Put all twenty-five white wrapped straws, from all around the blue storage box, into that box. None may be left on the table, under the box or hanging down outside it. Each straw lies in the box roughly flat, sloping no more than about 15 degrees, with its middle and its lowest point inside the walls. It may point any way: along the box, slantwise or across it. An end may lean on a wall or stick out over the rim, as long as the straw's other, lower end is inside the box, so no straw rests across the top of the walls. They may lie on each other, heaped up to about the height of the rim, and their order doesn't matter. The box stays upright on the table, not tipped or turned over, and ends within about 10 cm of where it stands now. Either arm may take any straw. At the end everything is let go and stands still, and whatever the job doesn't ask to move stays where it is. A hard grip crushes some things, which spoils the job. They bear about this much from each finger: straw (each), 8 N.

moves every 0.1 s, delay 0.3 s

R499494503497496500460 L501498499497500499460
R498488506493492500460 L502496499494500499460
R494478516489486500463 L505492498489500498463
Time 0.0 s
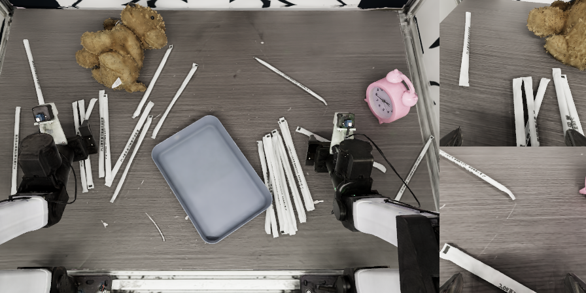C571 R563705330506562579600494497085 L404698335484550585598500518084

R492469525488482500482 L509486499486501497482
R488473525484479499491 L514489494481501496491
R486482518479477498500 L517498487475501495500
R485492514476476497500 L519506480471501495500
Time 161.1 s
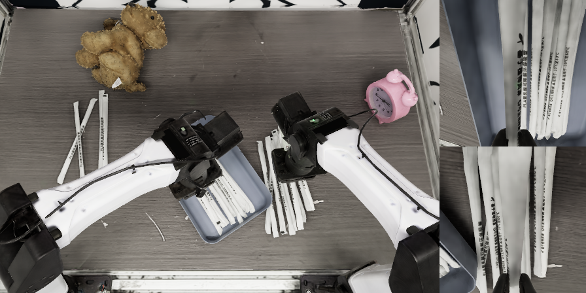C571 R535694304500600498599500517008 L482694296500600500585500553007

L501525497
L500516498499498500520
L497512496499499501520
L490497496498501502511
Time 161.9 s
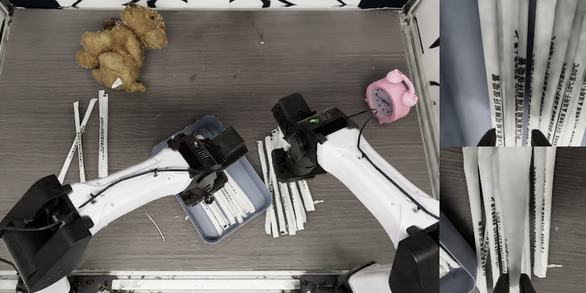C571 R535694304500600498599500517008 L485704297501600501584499555026

L442471509498508502500
L445486502496510504500
L458496496495509504500
L459497499496509503500
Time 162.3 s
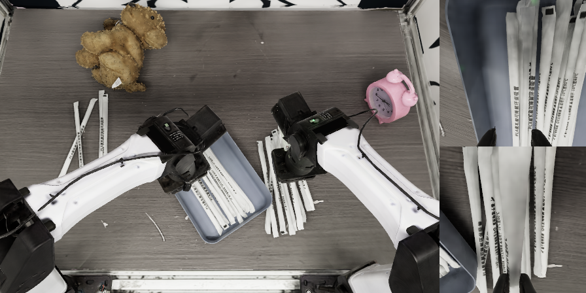C571 R535694304500600498599500517008 L474693302503600503585496552026

L457496501497509502500
L451494504497509502500
L461495501498507501500
L462497500498508501500
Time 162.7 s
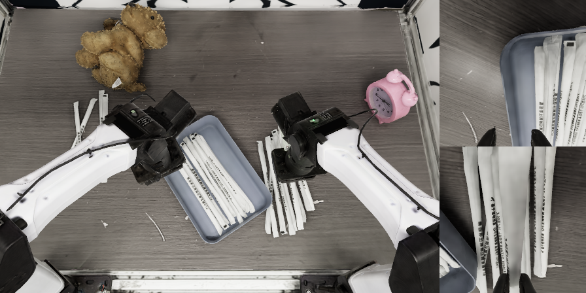C571 R535694304500600498599500517008 L461691306501600501589499545026

L460499500497509501500
L454500504498509501500
L463499502498507501500
L464501500498508501500
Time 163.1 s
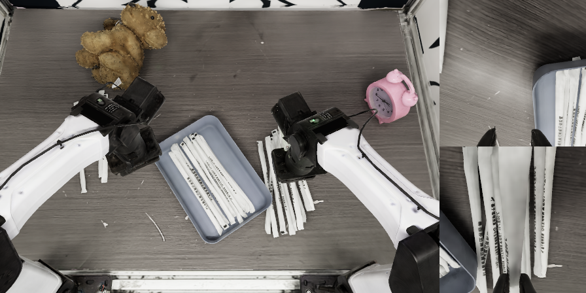C571 R535694304500600498599500517008 L451690309500600501591499542026

L463502502498509500500
L456503503498509500500
L464502502499507500500
L467505502499508500500
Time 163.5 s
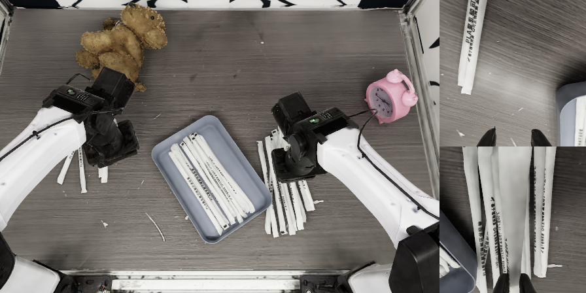C571 R535694304500600498599500517008 L439690313500600500593500538026

L466508504499509500500
L462510506499509500500
L466511504499507500500
L475516501498508500500
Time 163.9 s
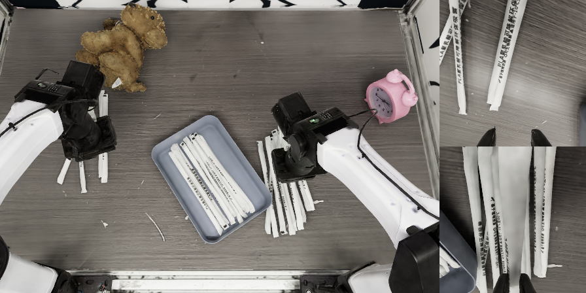C571 R535694304500600498599500517008 L428691316500600500594500533026

L481518500498507500500
L483520499497506500500
L483519499497504500500
L486516498498504499500
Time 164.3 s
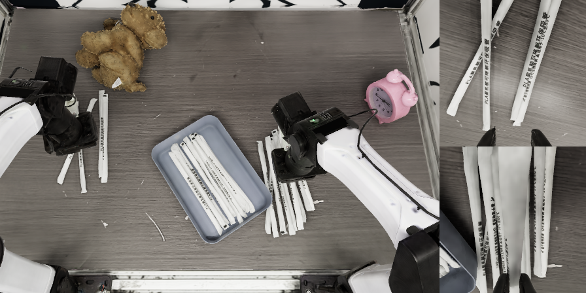C571 R535694304500600498599500517008 L418693320500600501596500528026

L489514497498503499500
L490513496498503499500
L491513496498502499500
L491513495497502499500
